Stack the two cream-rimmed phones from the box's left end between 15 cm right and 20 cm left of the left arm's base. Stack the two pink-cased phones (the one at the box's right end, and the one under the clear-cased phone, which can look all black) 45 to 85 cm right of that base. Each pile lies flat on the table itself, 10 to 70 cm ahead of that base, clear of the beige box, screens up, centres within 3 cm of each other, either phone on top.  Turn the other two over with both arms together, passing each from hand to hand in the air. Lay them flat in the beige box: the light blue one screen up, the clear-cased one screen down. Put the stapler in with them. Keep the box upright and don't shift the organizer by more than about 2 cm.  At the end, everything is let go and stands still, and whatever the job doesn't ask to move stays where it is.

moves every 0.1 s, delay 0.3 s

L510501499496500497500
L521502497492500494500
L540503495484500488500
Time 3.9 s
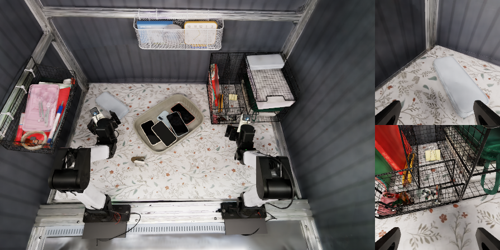C560 R566730385509550586599507485089 L390718393452527584586493551089

L551497494481498484500
L559498490475496480500
L561509481469495479500
L563520472462494477500
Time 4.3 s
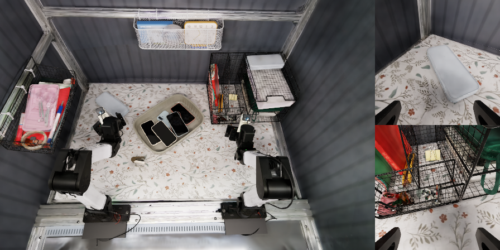C560 R566730385509550586599507485089 L400720393457539582587492549089

L565529467457494477500
L569535464453495476500
L571534459452495476500
L572530457453496476500
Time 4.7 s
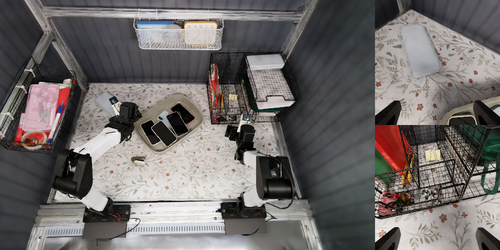C560 R566730385509550586599507485089 L423715395471563572585483550089

L572525456454496476500
L561529458458496479500
L550533461463497483500
L529533465472497489500
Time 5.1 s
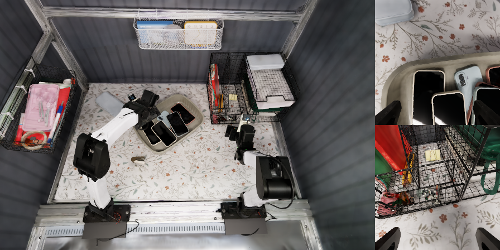C560 R566730385509550586599507485089 L449722392491590542581482556089

L514528472481497494500
L504515481488498497500
L500507486492498499500
L499505489494499501500
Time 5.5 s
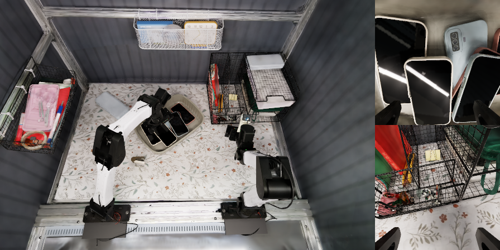C560 R566730385509550586599507485089 L465732386507599514577485562089

L497505490495499502500
L497505490495499502500
L497505490495499502500
L497505491495499502500
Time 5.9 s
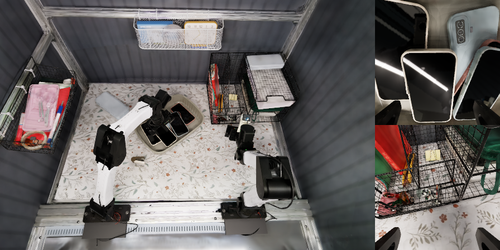C560 R566730385509550586599507485089 L467733384510599511576485563089

L498505493496500502500
L499504495
L500501498
hold
L500498501
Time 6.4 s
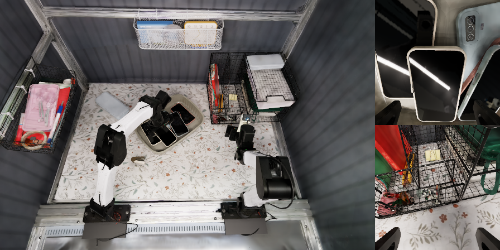C560 R566730385509550586599507485089 L466735382508599507576489564089

L500498502
L500498502
L500498502
L500498501
L500498501
L500498502
L500498502
L500498501
L500498501
L500498501
L500498501
L500498501
L500498501
L503506499502500498500
L506513497503500497500
L505515496502500498500
L506508499502500498500
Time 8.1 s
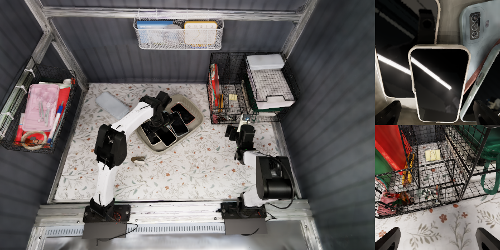C560 R566730385509550586599507485089 L466735382508600506576490564089

L507501504504500497500
L505502503503500498500
L504505501
L503507499
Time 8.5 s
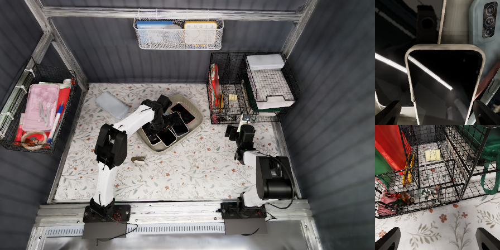C560 R566730385509550586599507485089 L466740381508600506576490564089

L502509498
L502510497
L502509497
L502507497
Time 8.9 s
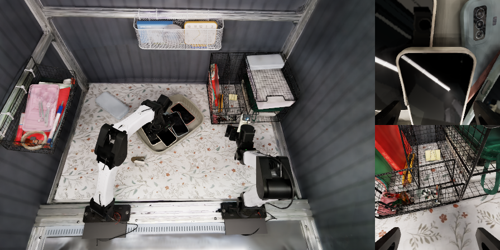C560 R566730385509550586599507485089 L467741382510599508576487564089

L501507496
L501507496
L500507496
L500507496
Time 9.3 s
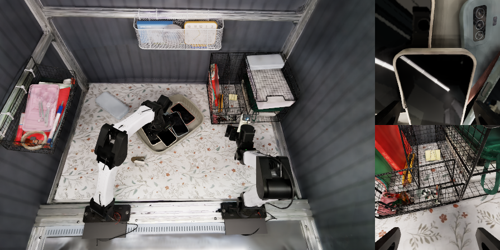C560 R566730385509550586599507485089 L468741382510599509576487563089

L500506496
L501504498
L501501500
hold
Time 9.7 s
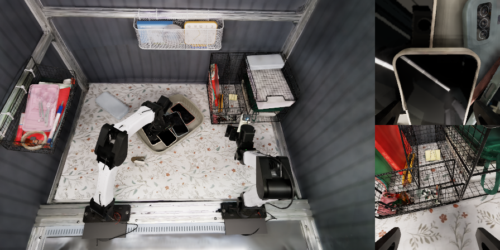C560 R566730385509550586599507485089 L467742382510599508576487563089

hold
hold
L500500500500500500460
L500500500500500500460
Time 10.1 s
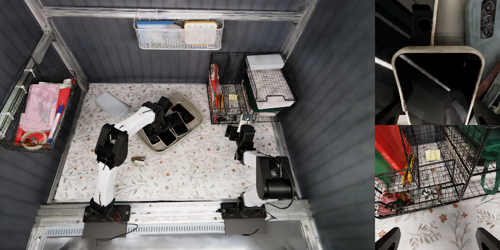C560 R566730385509550586599507485089 L468743381510599508576487564089

L499500500500500500460
L500500500500500500460
L500500500500500500460
L500500500
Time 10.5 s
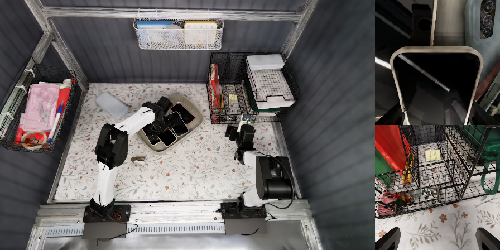C560 R566730385509550586599507485089 L468743381510599508576487564075

hold
L500494500
L500487500
L498472501
L497458503
L486439505
L473428502500501500490
L446442492498502503490
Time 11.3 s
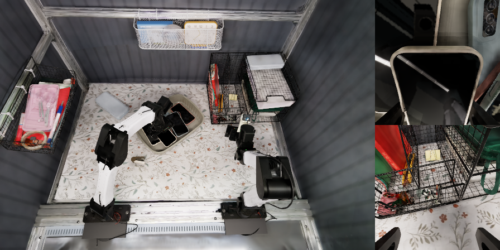C560 R566730385509550586599507485089 L467741381509599507576489564075

L425454485497503504490
L413469479496504505490
L412478478496506506490
L416484480498508505490
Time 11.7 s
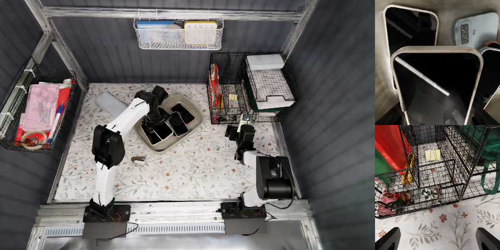C560 R566730385509550586599507485089 L460727383509599506576489564075

L418487481498509506490
L424495483499510506490
L430503486500510506490
L452522489501509504490
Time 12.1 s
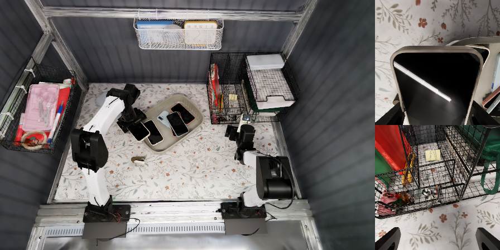C560 R566730385509550586599507485089 L431724378505600499575497566075

L471535496503508503490
L486540503506507502490
L495540510508506502490
L496528515508504502490
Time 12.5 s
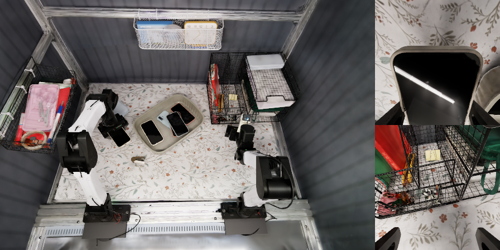C560 R566730385509550586599507485089 L410731371501600493577504563075

L497518515507503502490
L496511513506502502490
L496509508504502502490
L496507504502501502490
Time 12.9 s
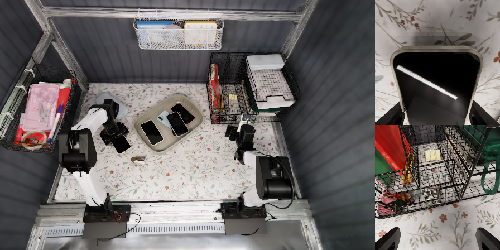C560 R566730385509550586599507485089 L409743370501600495580503560075

L496507503
L496504502
L496502502
L496501501
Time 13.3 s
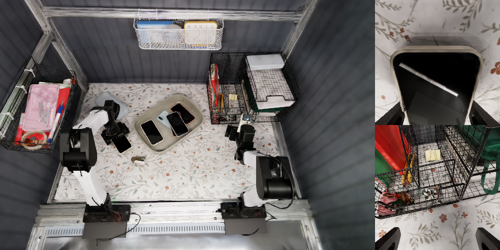C560 R566730385509550586599507485089 L409746372501600498580501560075

L496500501
L496500500
L496500500
L497500500
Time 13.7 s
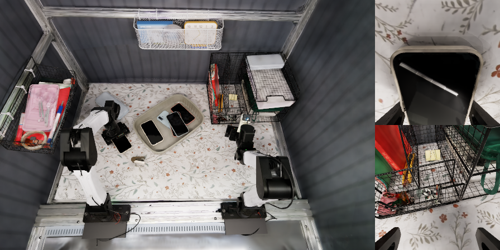C560 R566730385509550586599507485089 L409747373501600499580500560075

L498500500
hold
hold
hold
hold
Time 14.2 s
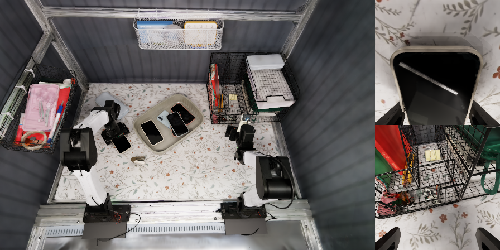C560 R566730385509550586599507485089 L409747373499600499580502559075

L500500500500500500514
L501499500500499500514
L501493500500499500513
L500486500
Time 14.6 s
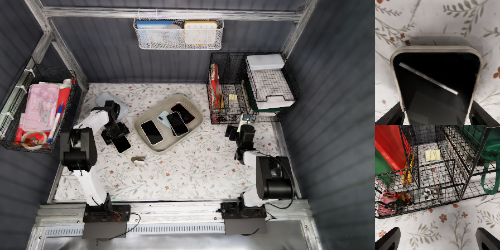C560 R566730385509550586599507485089 L408747373499600499581502559075

L500472500
L500459501
L509441504502500500500
L519428504503500501500
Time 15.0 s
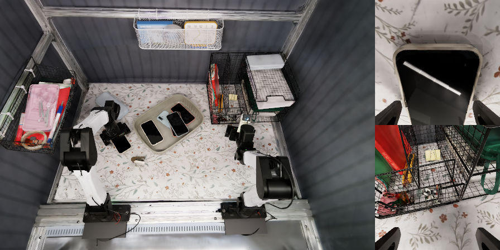C560 R566730385509550586599507485089 L408746372499600498581502559088

L541437509505501502500
L558453510506501504500
L568475510505501504500
L569489513504499505500
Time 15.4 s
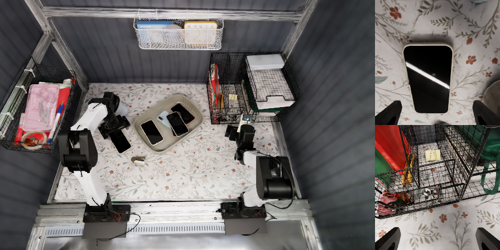C560 R566730385509550586599507485089 L412732377498600501582501558088

L562507518504497505500
L556520520504496506500
L538533514504496505500
L524538514505495503500
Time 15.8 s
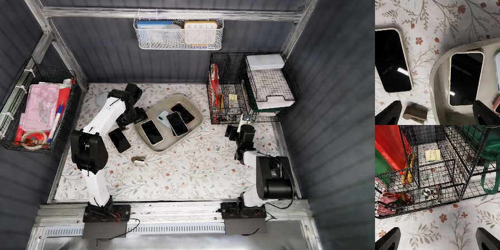C560 R566730385509550586599507485089 L436723383495599510586499551088

L510532511505495502500
L501527510504495501500
L500517508503496500500
L500509506503497500500
